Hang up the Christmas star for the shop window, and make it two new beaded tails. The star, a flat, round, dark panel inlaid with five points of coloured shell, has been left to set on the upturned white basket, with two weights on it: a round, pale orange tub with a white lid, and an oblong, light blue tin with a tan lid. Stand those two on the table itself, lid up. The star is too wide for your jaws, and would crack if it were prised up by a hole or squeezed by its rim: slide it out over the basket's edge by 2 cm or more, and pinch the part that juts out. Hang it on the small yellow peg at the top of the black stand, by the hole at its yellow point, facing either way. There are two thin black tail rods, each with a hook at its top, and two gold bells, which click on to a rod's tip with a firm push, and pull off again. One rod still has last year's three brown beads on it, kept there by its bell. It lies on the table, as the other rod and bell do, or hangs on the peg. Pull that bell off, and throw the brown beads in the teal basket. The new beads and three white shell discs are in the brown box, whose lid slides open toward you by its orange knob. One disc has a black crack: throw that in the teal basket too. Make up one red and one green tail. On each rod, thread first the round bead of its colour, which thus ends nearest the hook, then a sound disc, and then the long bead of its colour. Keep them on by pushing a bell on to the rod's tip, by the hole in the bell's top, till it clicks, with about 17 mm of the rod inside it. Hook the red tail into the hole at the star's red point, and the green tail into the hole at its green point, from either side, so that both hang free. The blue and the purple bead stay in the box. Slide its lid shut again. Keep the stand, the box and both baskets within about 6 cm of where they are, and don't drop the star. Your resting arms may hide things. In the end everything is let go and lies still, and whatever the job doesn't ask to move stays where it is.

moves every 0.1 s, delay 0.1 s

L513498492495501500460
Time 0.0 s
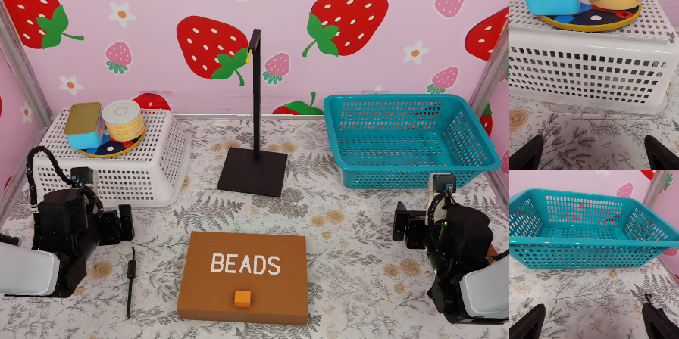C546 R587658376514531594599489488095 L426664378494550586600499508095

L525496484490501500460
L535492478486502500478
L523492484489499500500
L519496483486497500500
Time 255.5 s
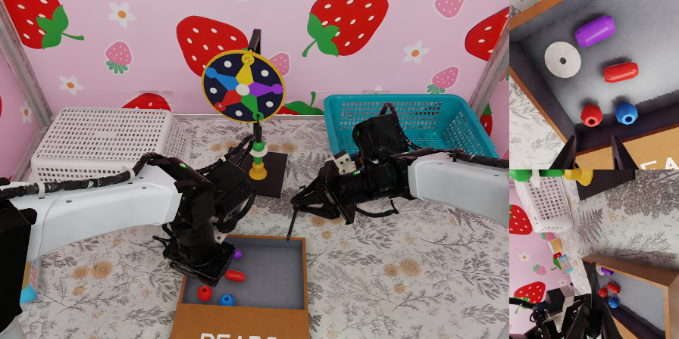C546 R521649369422559519553580471015 L481665339503600502589498455034

L495501496498501502500
L496500496
L497500497
L498500497
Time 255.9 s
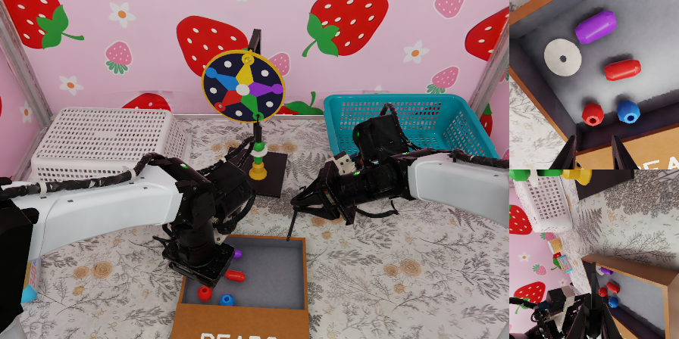C546 R521649369422559519553580471015 L480665339501600501589499454034

L499500498
L499500499
hold
hold
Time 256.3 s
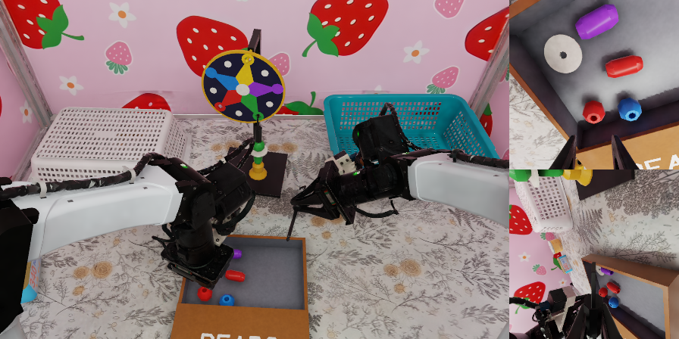C546 R521649369422559519553580471015 L480665338501600500589500454034

L500505500500508500500
L500509500500516500500
L501513500501522500500
L502516502501525499500
L504518504502521499500
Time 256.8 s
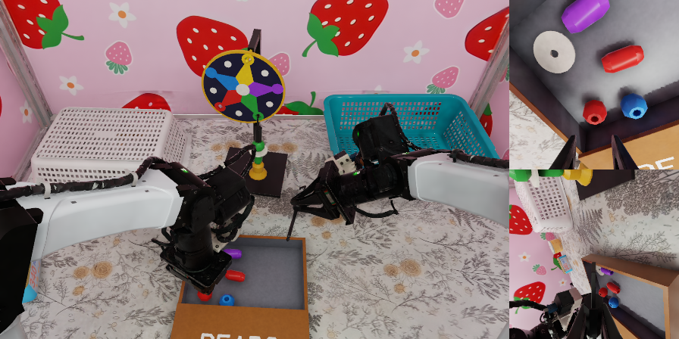C546 R521649369422559519553580471015 L479668337499600499582500442034

L505517505502516498500
L505513506502510498500
L506511506503506498500
L506510506503503498500
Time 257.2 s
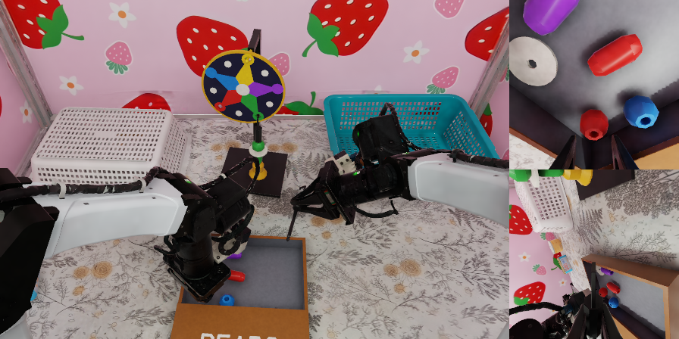C546 R521649369422559519553580471015 L478672337498600498572500431034

L505510505502502498500
L505508505
L505508505
L504509504
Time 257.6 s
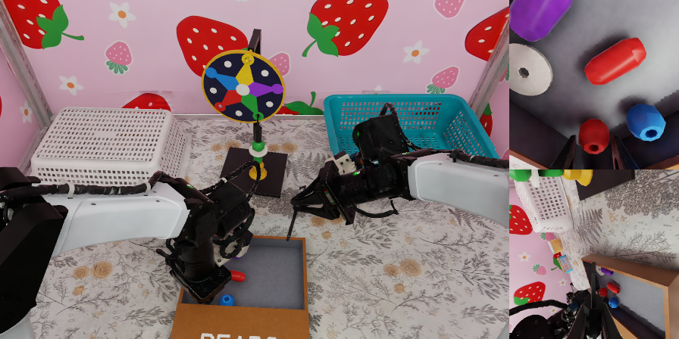C546 R521649369422559519553580471015 L479675337499600499571500429034

L504508503
L503506503
L503504503
L503503503
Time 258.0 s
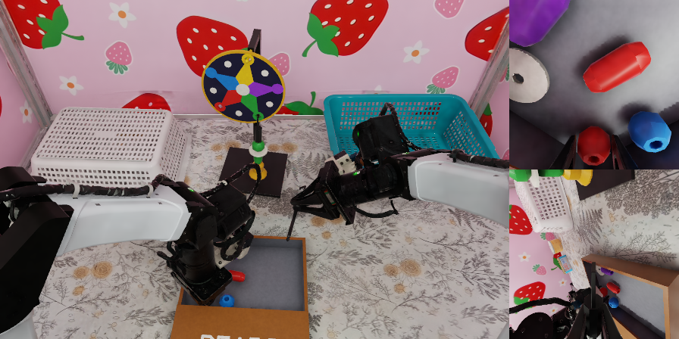C546 R521649369422559519553580471015 L479677337499600499570500429034

L503502503
L503502502
L503501502
L502501501
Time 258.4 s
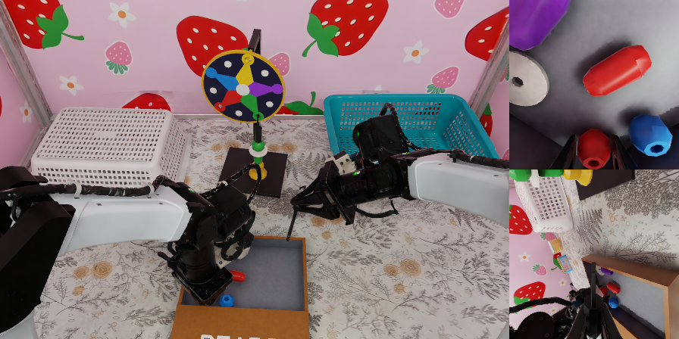C546 R521649369422559519553580471015 L479677338499600500570500429034

hold
hold
hold
hold
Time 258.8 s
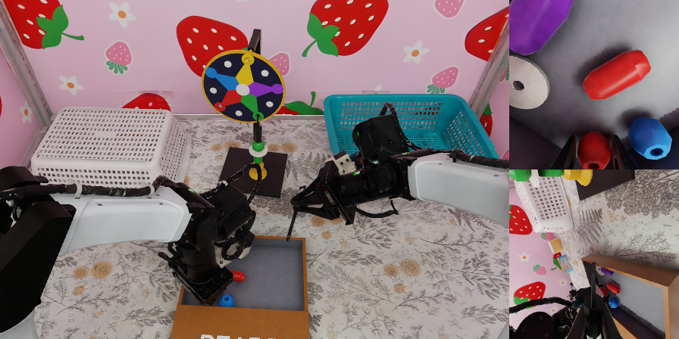C546 R521649369422559519553580471015 L480677338500600500570500429034

L500500500500500500485
L500500500500500500485
L500500500500500500491
L500500500500500500493
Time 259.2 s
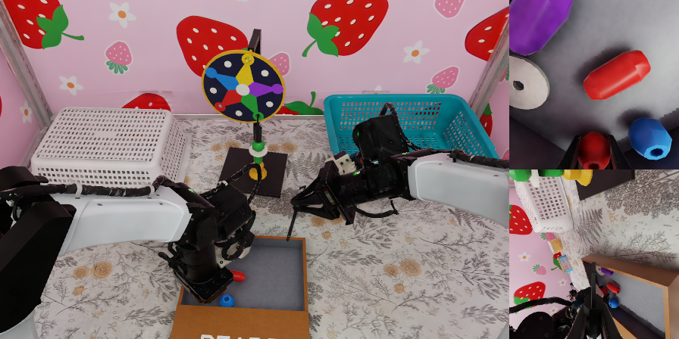C546 R521649369422559519553580471015 L480677338500600500570500429026

L500500500500500500493
L500500500500500500493
L500485500
L500470500
L500466500
L503457502504501499490
L503452502507501499490
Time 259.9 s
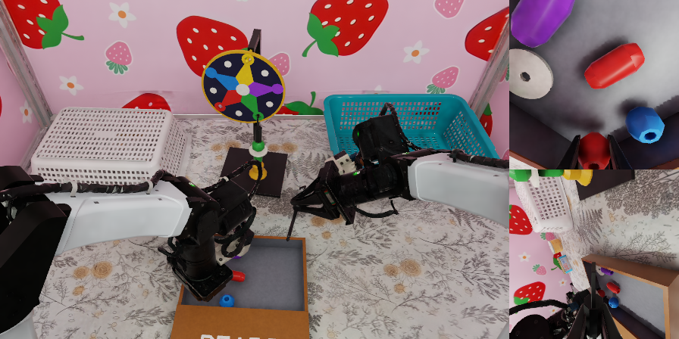C546 R521649369422559519553580471015 L479674338499600499570500429026

L505456501511504500504
L507462502516506501500
L507471502520507502500
L508477504524508502500
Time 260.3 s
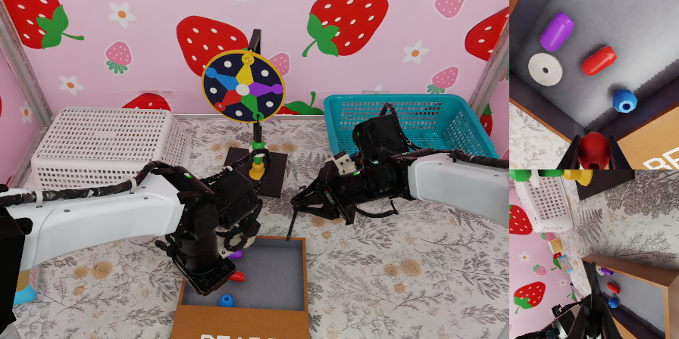C546 R521649369422559519553580471015 L482664337499600508565507425025

L507481506526508502490
L507482509527507502490
L510480513528507501504
L511479514529507500500
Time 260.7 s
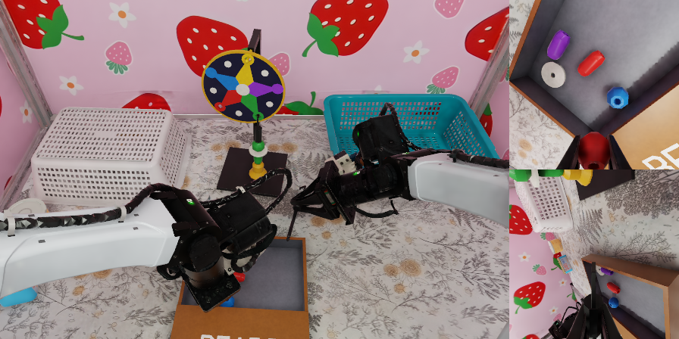C546 R521649369422559519553580471015 L483661335497596528555525420025

R486502501 L512477514529508499500
R473504503499499500490 L512476514530508499500
R463507505 L513475514530508498500
R458509508 L513474514531508498490
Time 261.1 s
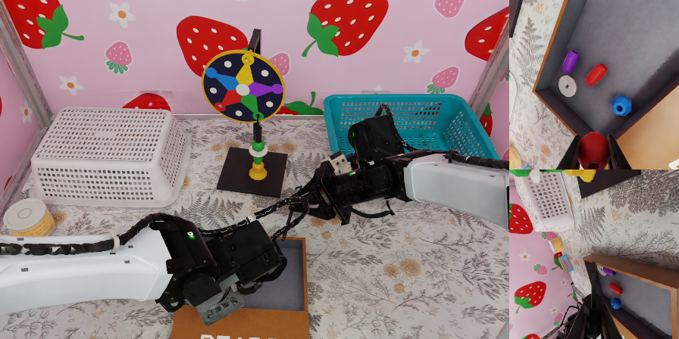C546 R518650369421559517553580471015 L486660335499587549545544422025

R471502513502502500490 L514473514531508498504
R484494516504504501490 L515471514531508497500
R494491515505504501490 L516470514531508497500
R496492513504503500490 L516469513531508496490
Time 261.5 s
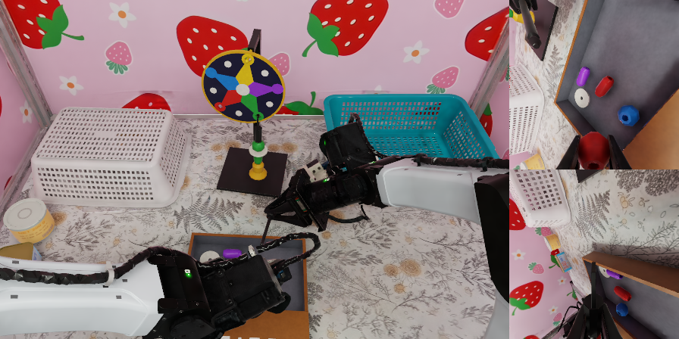C546 R509653368421559514553579469015 L489658335503574568533563430025

R497494511503502500490 L517467512531508496490
R497494510503502500490 L517466511531508495504
R498495509503502500490 L518464511531508495500
R498498506 L518463510531508494500
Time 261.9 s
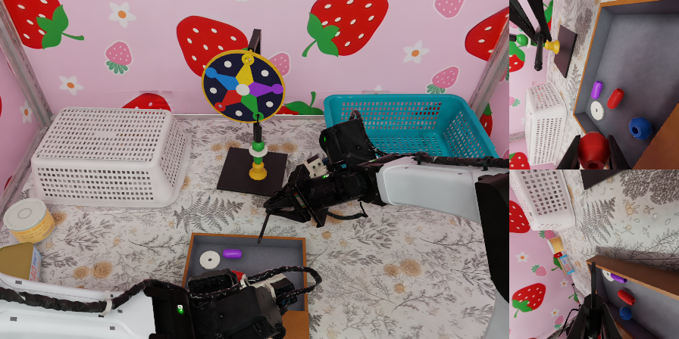C546 R509652370421559517553580470015 L492657335511556582522579443025

R499500503 L519462510530508493500
L520461509529507492500
L519462511525505491500
L517466513522504491500
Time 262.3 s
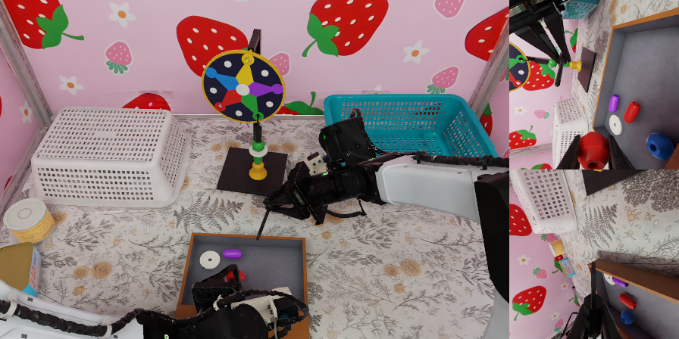C546 R509652371421559519552580470015 L495654337521536591514591461025

L514468515517502490500
L512471515512501490500
L509473515509499490500
L508478514506499490500
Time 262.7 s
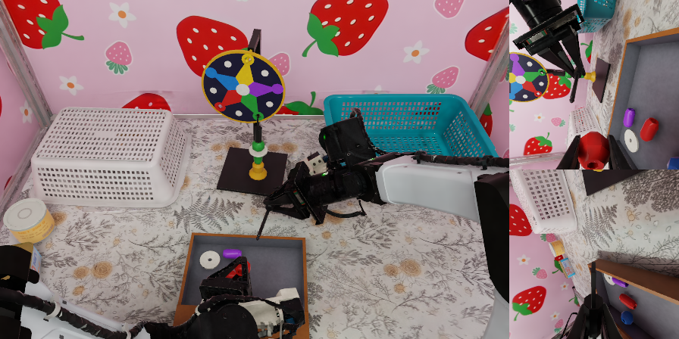C546 R509652371421559519552580470015 L498651339525524594512595473025

L508483512504500491500
L508484513503500491500
L509484512503500491500
L509483509503500490500
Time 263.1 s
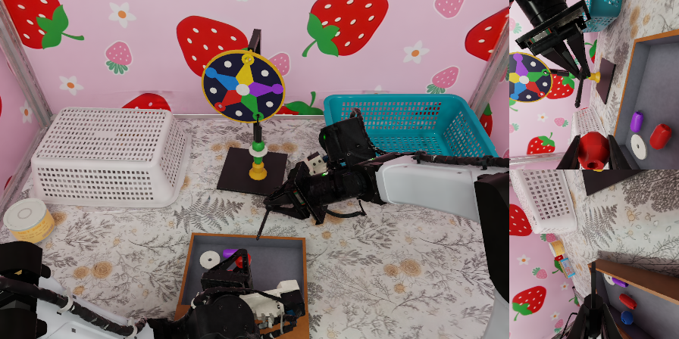C546 R509652371421559519552580470015 L498651342524522594512596475025

L510482507503500490500
L509481506503500489500
L509481505503500490490
L508481505503500490504
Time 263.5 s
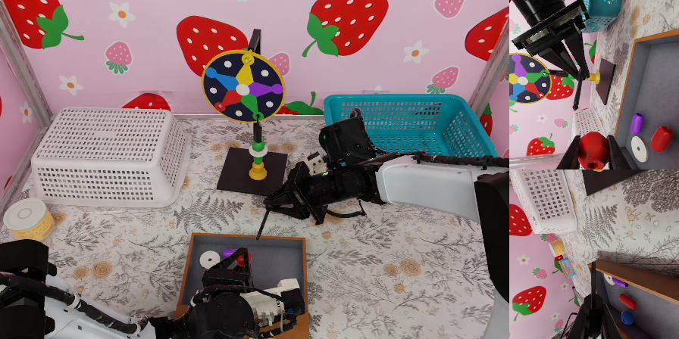C546 R509652371421559519552580470015 L498651343525522594511596475025

L508482505502500490500
L507483505502500491500
L506486504502500493500
L503491501501500495500
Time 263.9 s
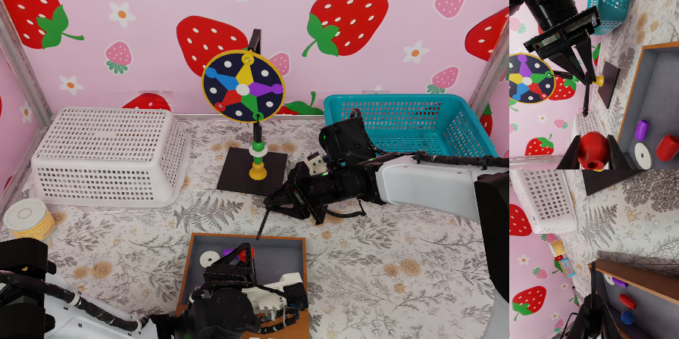C546 R509652371421559519552580470015 L500648344526519595516596476025

L501495500
L500497500
L500498500
L500498500
hold
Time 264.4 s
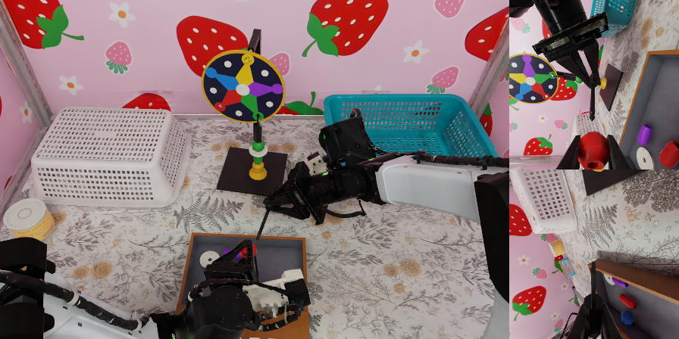C546 R509652371421559519552580470015 L500647344527518595519595477025

hold
hold
hold
hold
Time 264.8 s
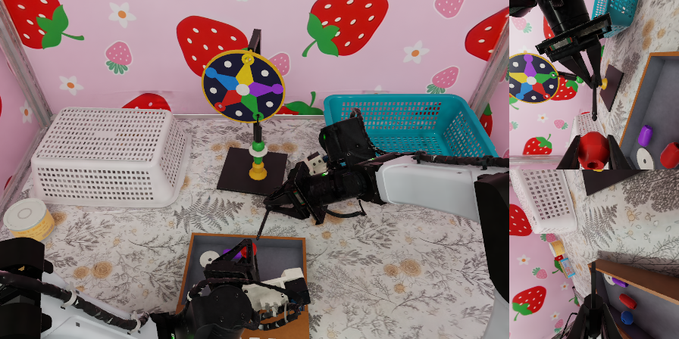C546 R509652371421559519552580470015 L500646344527518595520595477025

hold
R499500499 L500500500
R497500498
R496500497 L501500499500500500500
R496500496499499500490
R497501497
R498501497
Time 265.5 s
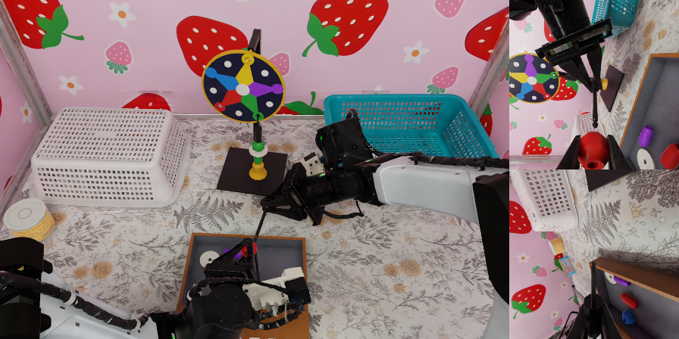C546 R507652370421558518553580471015 L500646344527517595521595477025

R499501498 L501501498
R499501498 L501501498
hold
hold
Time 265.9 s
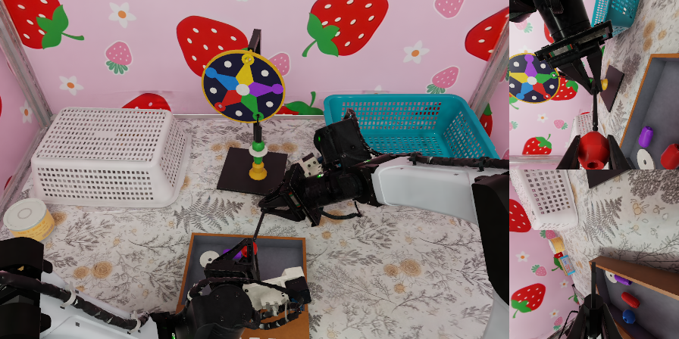C546 R506652370421558517553580471015 L501646344527517595521595477025

hold
hold
hold
hold
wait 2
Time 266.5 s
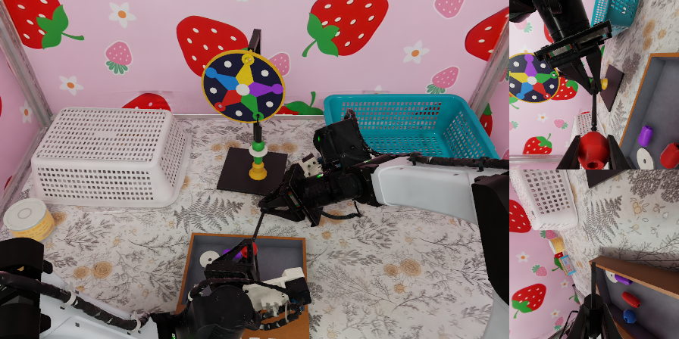C546 R506652370421559517553580471015 L500646344526517595521595477025

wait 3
R501501500 L499501501
R501501501499501500490 L498500502500499500500
L498501502
L499501502
L499501501
hold
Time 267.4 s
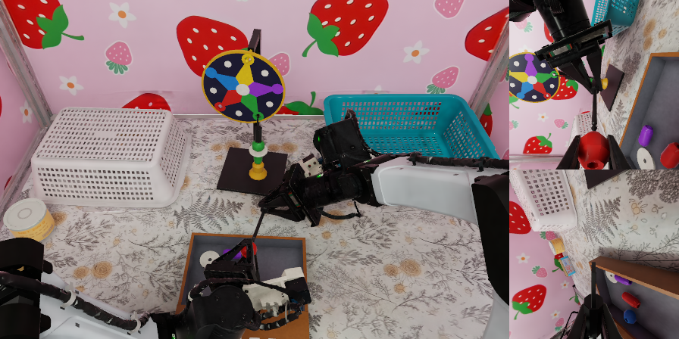C546 R506652370421559518552580470015 L500646344526517595521595477025

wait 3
R499500499
R497500498500499500490
R497500497
R496500496
R495500496
R495500496500498500490
R495500496 L499499501
R496500496
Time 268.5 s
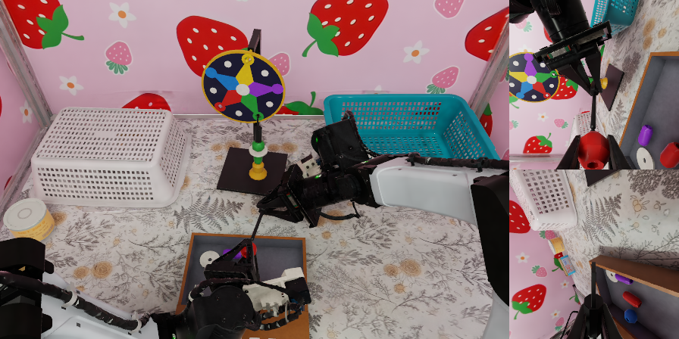C546 R506652369421559517553579470015 L500646344526518595521595477025

R495500496 L498499502
R495500496 L498499502500499499500
R495500496499499500490 L497499503
R496500496 L498499503
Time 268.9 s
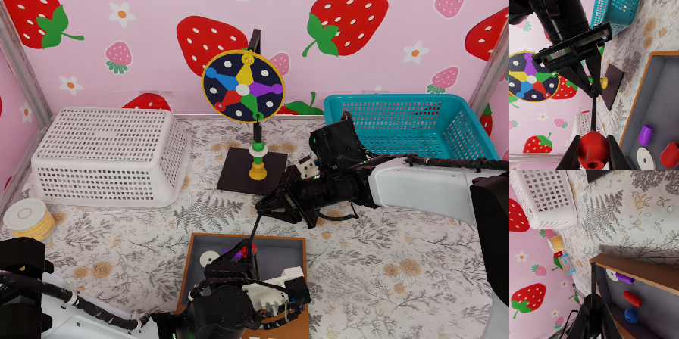C546 R505652369421559516553579470015 L500646344526518595521595477025

R496500496498499501490 L497499503500499499490
R495500496 L498499503
R496500496 L498499502500499500504
R496500496 L498499502
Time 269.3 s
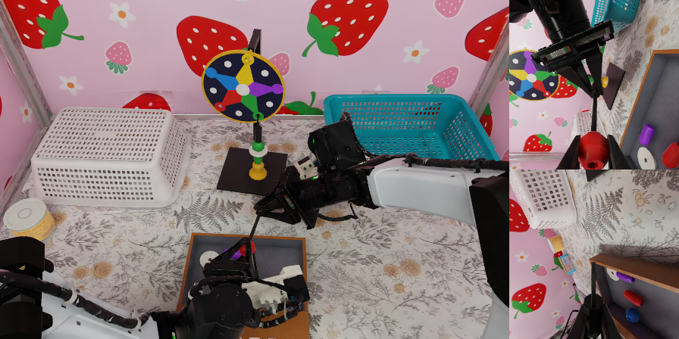C546 R504652368421559516553579469015 L500646345525518595521595477025

R497500497
R497500497
R497500497
R497500498
R498500498
hold
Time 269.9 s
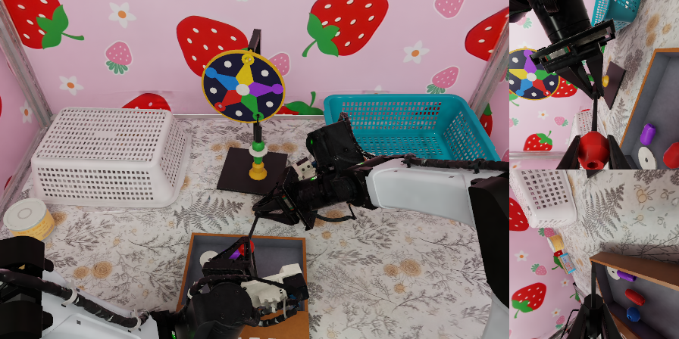C546 R504652368421559515553579469015 L499646345524517595521595477025

hold
L502500505
L503501510
L505502514
R501501499 L506504515499502500500
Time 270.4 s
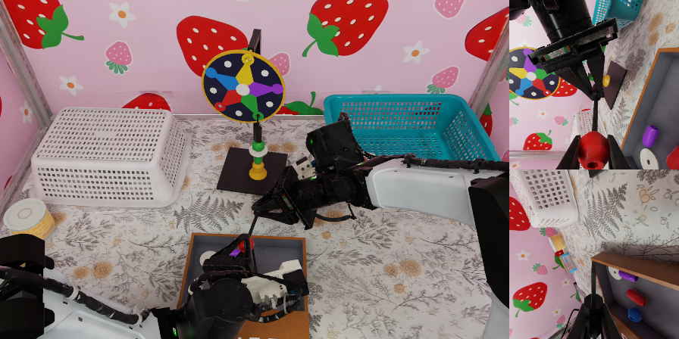C546 R503651368420558515552580469015 L499646347523518596522595477025

R501502498 L505503510
R501502499 L505503509
R501502499 L505503509
R501502499 L506503510
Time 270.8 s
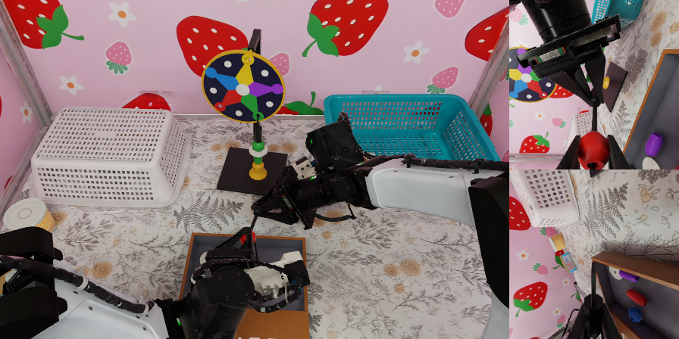C546 R503651368420558515552580469015 L500647351524519595522594476025

R501501499 L505502510
L505502509
L505501509
L505501508
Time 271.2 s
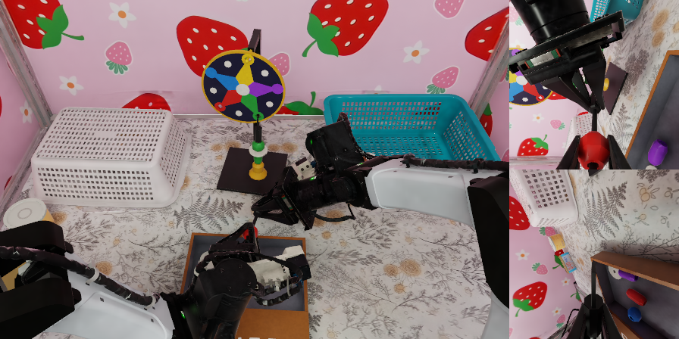C546 R503652368420558515552579469015 L501648354524519595522594475025

L504500505
L503499503
L502499502
L502499502
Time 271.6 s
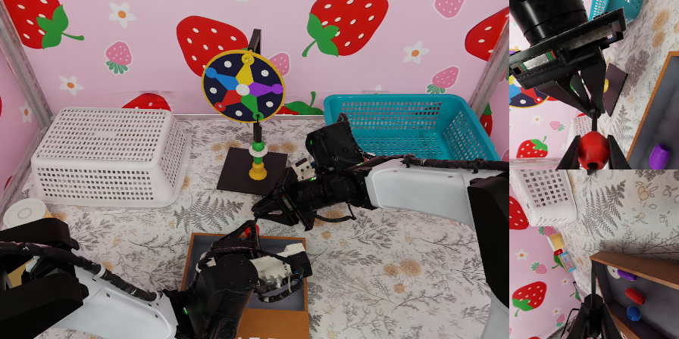C546 R503652367420559514553579469015 L502648355524520595521594475025

L502499501
L502499501
L502499501
L502499501
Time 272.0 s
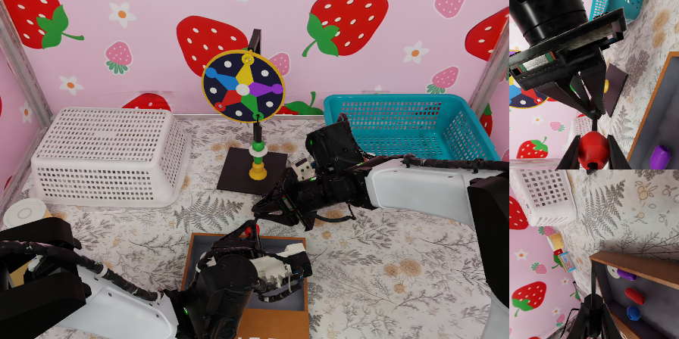C546 R503652367420559514553579469015 L502649355524519595521595475025

L501499500
L501498500500501500490
hold
L501498499499501500504
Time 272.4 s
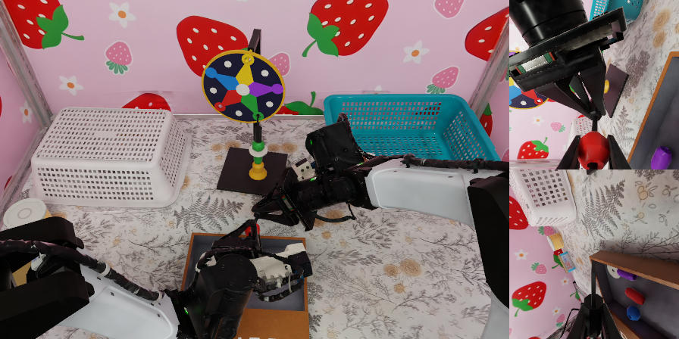C546 R503652367420559514553579469015 L502649356525519595521595476025

L501498499
hold
L501498499500500499524
L500498499500500499524
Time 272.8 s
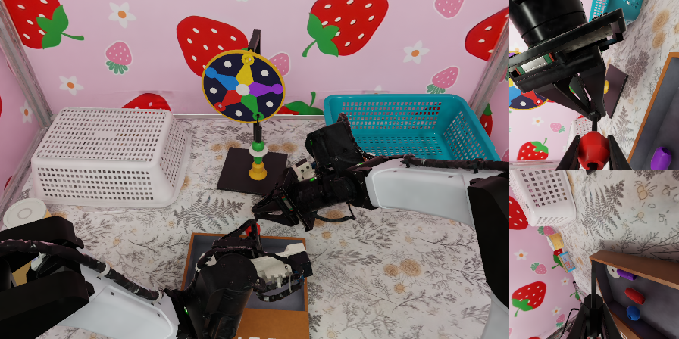C546 R503652367420559514553579469015 L502649356525519595520595476029

L500499499500500499515
hold
hold
hold
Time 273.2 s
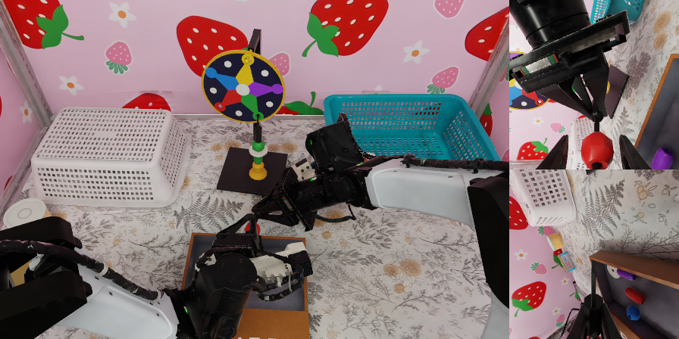C546 R503652367420559514553579469015 L502648356525519595521595476048

L498499487
L495497475
L491496466
L485500463499499503500
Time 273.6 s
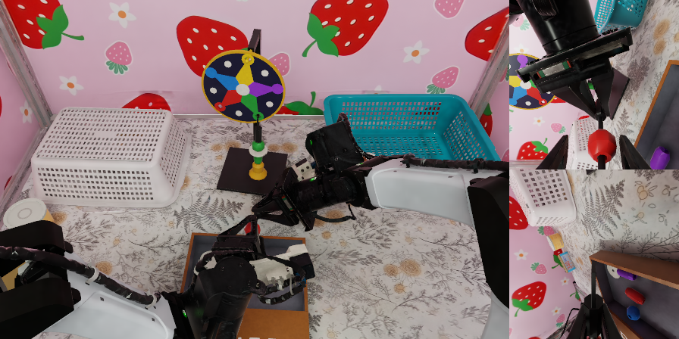C546 R503652367420559514553579469015 L503645352527517595524594476048

L481506468497497505500
L479509472496496506500
L478513481491496506500
L476518489487497508500
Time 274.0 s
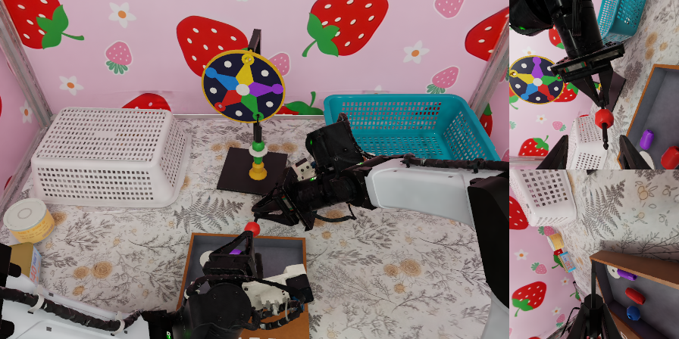C546 R503652367420559514553579469015 L501641341530518594526593474048

R515498503501501500490 L476523499482498509500
R529496505502502499490 L480525504479499510500
R535496504 L486524506480500509500
R542493500502501499490 L489524505479502508500
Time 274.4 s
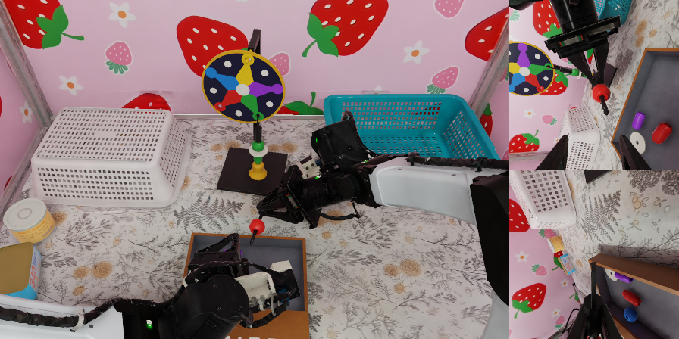C546 R507652370421559517553579469015 L496642341527531591524589462048

R542492494 L489525504477504508500
R536495489500497500490 L489522504480503507500
R523499486499497500490 L490520504477504506500
R508502483498496500490 L490521503475505506500
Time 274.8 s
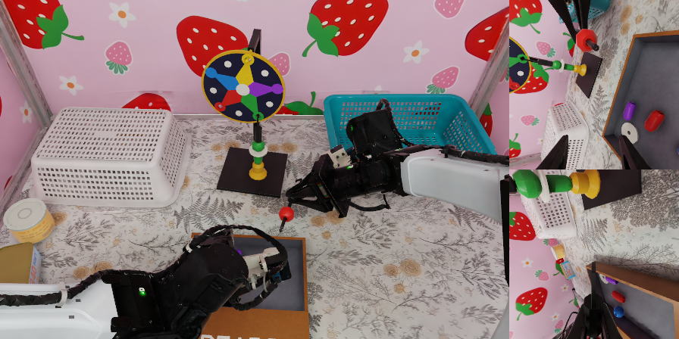C546 R520649374422559523552580470015 L493646345526549583521582446048

R500503482497496501490 L488521505472505506500
R499502483497496501490 L489522504471506506500
R499502484497497501490 L489525501469507507500
R499502485497497501490 L489528500468508508500
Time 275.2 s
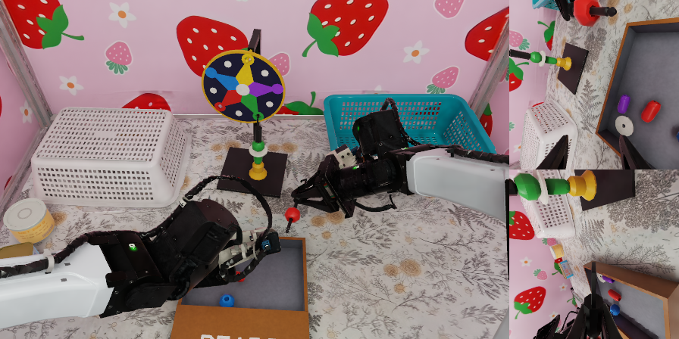C546 R522649373422559522553580472015 L489646350527566570520568429048

R499501488497498501490 L489530498467509508500
R499500492 L488529496466509508500
R499500496 L488528495467509507500
L488527494467510507500
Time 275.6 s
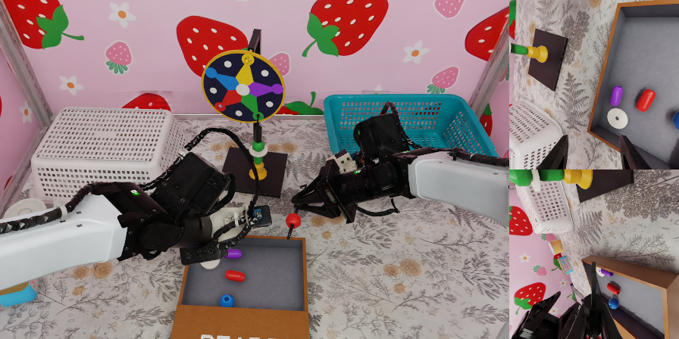C546 R522649370421559519553580471015 L486650355525583549516547413048

L487526493466510506500
L487525493466509506500
L487526491468509505500
L488528487471509505500
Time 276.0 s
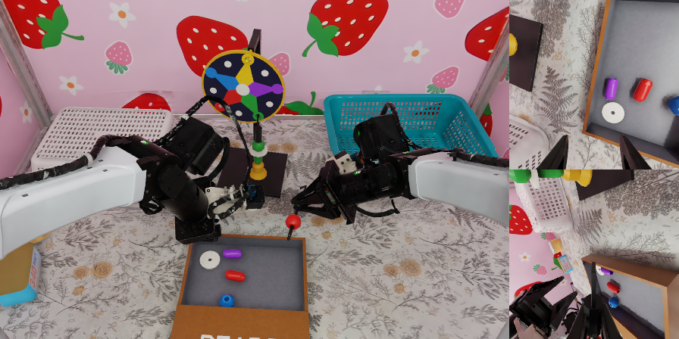C546 R522649370421559518553580471015 L483653360524594525512523403048

L490525482477508504500
L493524481483507503500
L495522482488505502500
L496521486491504502500
